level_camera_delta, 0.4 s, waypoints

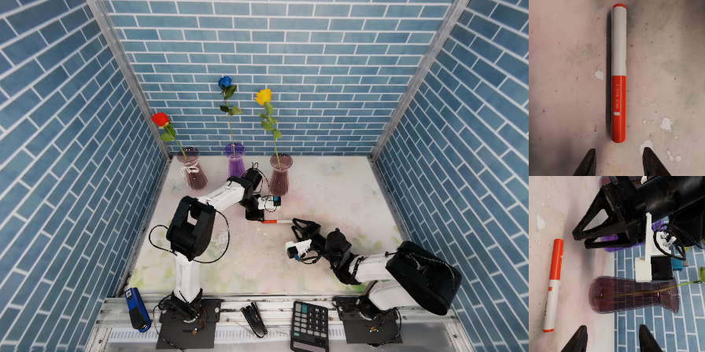R 130 764 391, -67 16 73, 0 -98 22, 41. L 0 827 465, 41 91 0, 4 -2 -100, 35. Camera 888, 1 77 64, 100 -1 0

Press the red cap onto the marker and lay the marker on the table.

R500500500500500500501 L494479497500503499499
